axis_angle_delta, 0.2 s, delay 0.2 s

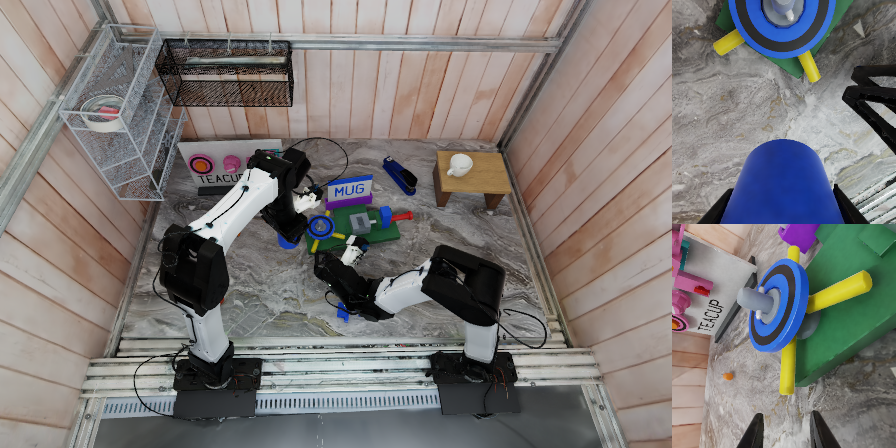R 280 57 63, 81 40 -43, -12 -60 -79, 30. L 303 141 151, 1 -4 -100, -73 -69 2, 56. Camera -180 50 950, 54 -3 -84, -3 -100 2

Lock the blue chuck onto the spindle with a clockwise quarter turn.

right position: 0.0 0.8 -0.2; rotation: 0.81 0.00 -0.59 8.1; gripper: 2.8
left position: 6.0 -4.9 2.0; rotation: 0.00 -0.12 0.99 44.9; gripper: 1.5
